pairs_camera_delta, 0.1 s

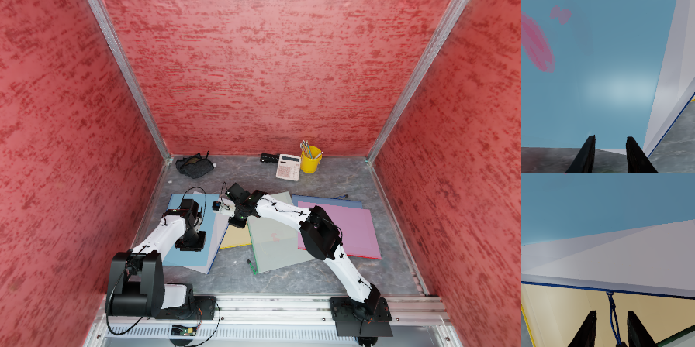R -121 203 938, -45 46 76, 19 -78 59, 25. L -256 295 857, -1 64 77, 100 2 0, 26. Camera 904, 1 -64 -77

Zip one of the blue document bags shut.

R: position x=-1 y=+9 z=+10 rotation rx=+0.3 ry=-0.5 rz=-0.1 grip=-1 | L: position x=+0 y=+8 z=+7 rotation rx=-0.1 ry=-0.1 rz=+0.0 grip=-1
